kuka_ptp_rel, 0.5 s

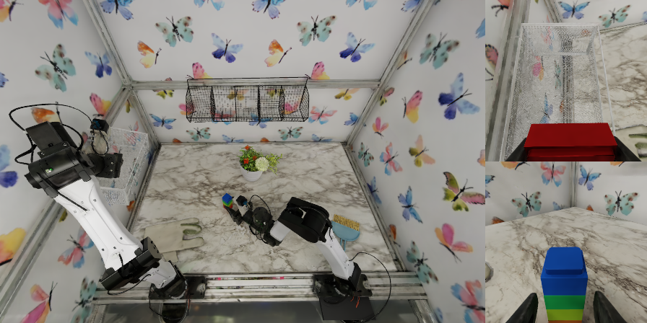R joints 55 133 50 77 4 0, 317 115 62, 64 76 -9, 76 -65 0, 53. L joints 39 88 130 -88 17 38, 271 463 431, 70 20 -69, 0 -96 -27, 63. Camera -117 65 897, 63 -1 -78, -1 -100 0

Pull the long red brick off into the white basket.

R: GRIP(53.9)
L: PTP_REL {A1 -3.10, A2 4.39, A3 -6.65, A4 0.38, A5 -10.72, A6 -0.49}
L: GRIP(21.9)
